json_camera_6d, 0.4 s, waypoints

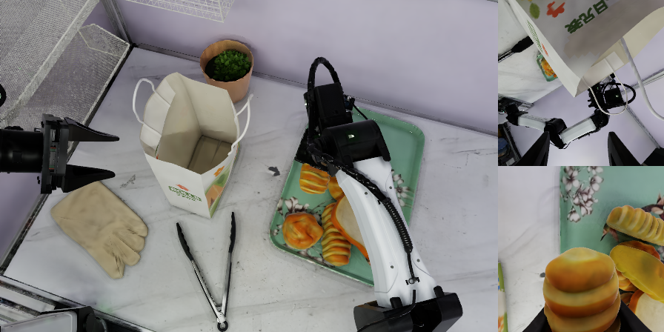R 155 -24 714, 10 2 99, 93 35 -10, 55. L -219 -15 515, 81 4 59, 20 -96 -21, 49. Camera 789, 0 -40 -92
{"right": {"position": [0.155, -0.024, 0.714], "rotation": [0.346, -0.938, -0.019, 0.933, 0.346, -0.100], "gripper": 0.055}, "left": {"position": [-0.219, -0.015, 0.515], "rotation": [-0.557, -0.285, 0.780, 0.199, -0.958, -0.207], "gripper": 0.049}}

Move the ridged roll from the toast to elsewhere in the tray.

{"right": {"position": [0.156, -0.008, 0.769], "rotation": [0.343, -0.939, 0.033, 0.933, 0.336, -0.125], "gripper": 0.051}, "left": {"position": [-0.217, -0.016, 0.513], "rotation": [-0.543, -0.295, 0.786, 0.199, -0.955, -0.221], "gripper": 0.050}}
